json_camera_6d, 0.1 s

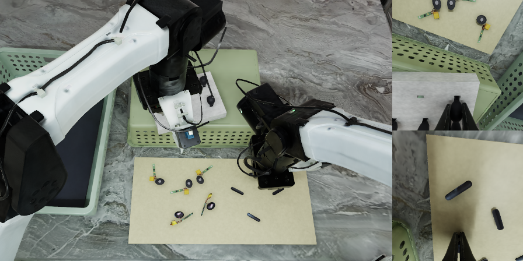R 134 86 741, -6 37 93, 9 93 -37, 4. L -54 -42 671, -9 43 90, -93 29 -23, 14. Camera 712, 6 -44 -90
{"right": {"position": [0.134, 0.086, 0.741], "rotation": [0.994, -0.066, 0.087, 0.094, 0.925, -0.367], "gripper": 0.004}, "left": {"position": [-0.054, -0.042, 0.671], "rotation": [0.359, 0.857, -0.369, -0.929, 0.291, -0.229], "gripper": 0.014}}

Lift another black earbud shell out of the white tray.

{"right": {"position": [0.132, 0.083, 0.745], "rotation": [0.994, -0.065, 0.086, 0.091, 0.933, -0.348], "gripper": 0.000}, "left": {"position": [-0.053, -0.047, 0.660], "rotation": [0.359, 0.861, -0.360, -0.930, 0.300, -0.210], "gripper": 0.000}}
